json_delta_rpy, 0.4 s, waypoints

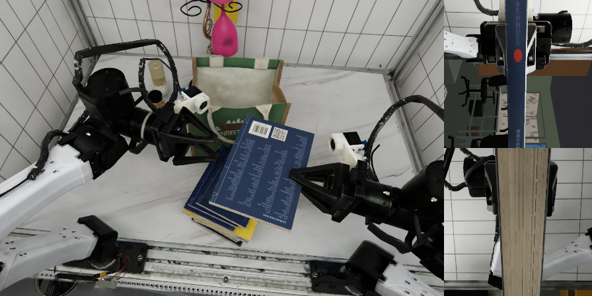R 85 -98 331, 25 97 -1, -1 -1 -100, 10. L 131 49 330, -26 -97 0, 2 -1 100, 49. Camera -137 5 742, 54 5 -84, 9 -100 1

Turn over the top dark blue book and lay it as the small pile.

{"right": {"position": {"x": -0.1, "y": 0.6, "z": 0.2}, "rotation": {"roll": 0.3, "pitch": -0.3, "yaw": 0.0}, "grip": 0.00}, "left": {"position": {"x": -2.9, "y": -36.4, "z": 9.9}, "rotation": {"roll": -1.6, "pitch": -1.9, "yaw": 2.3}, "grip": 0.44}}
